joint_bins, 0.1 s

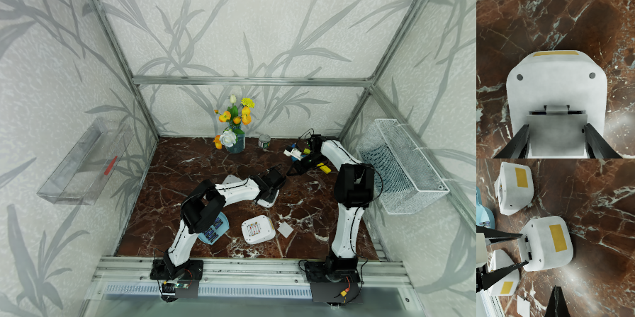R joints 2 125 104 -74 -41 -38, 401 -179 109, -8 65 -75, 59 -58 -57, 0. L joints -52 120 87 -30 -14 -23, 327 -66 54, 43 -20 -88, -45 -89 -2, 53. Camera -131 60 892, 62 1 -78, 1 -100 0

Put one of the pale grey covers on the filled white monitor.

128 128 128 128 128 128 0 128 128 127 129 128 130 124
